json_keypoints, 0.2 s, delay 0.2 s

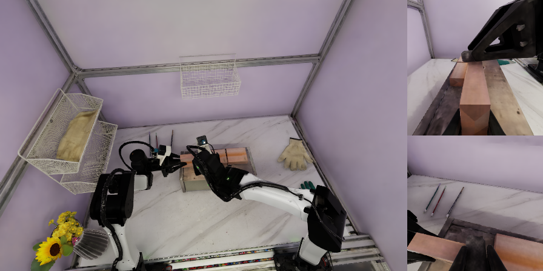R 380 44 229, 87 23 -44, 26 -97 1, 22. L 383 120 176, 4 -100 0, -100 -4 0, 21. Camera -50 55 882, 63 -4 -78, -8 -100 -2
{"right": {"points": [275.6, 16.6, 281.8, 374.5, 64.4, 229.0, 385.4, 23.6, 229.5]}, "left": {"points": [379.0, 239.8, 176.0, 363.1, 119.1, 176.2, 403.7, 120.6, 176.4]}}

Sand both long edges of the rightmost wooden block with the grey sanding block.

{"right": {"points": [275.5, 32.2, 271.8, 377.0, 69.7, 218.9, 382.3, 50.4, 219.2]}, "left": {"points": [378.9, 239.9, 176.0, 373.4, 119.6, 176.3, 393.4, 120.3, 176.4]}}
